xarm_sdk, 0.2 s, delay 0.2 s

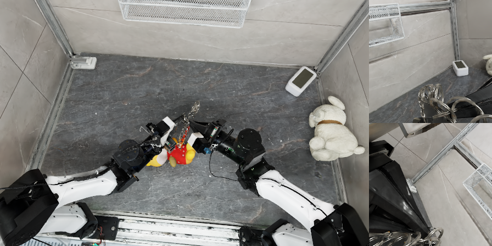R 293 -13 269, 50 87 2, 60 -36 71, 1. L 302 24 258, 76 -64 11, -61 -76 -20, 2. Camera -47 -12 924, 46 2 -89, 8 -100 1
right.set_servo_cartesian([292.6, -13.2, 268.5, 88.7, -44.5, 151.0])
right.set_gripper_position(12)
left.set_servo_cartesian([301.5, 23.7, 258.0, -61.8, -76.9, -157.5])
left.set_gripper_position(18)

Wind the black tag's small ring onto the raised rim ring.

right.set_servo_cartesian([293.5, -12.4, 270.4, 88.2, -44.1, 151.0])
right.set_gripper_position(0)
left.set_servo_cartesian([301.6, 23.5, 256.2, -63.6, -77.1, -155.8])
left.set_gripper_position(0)
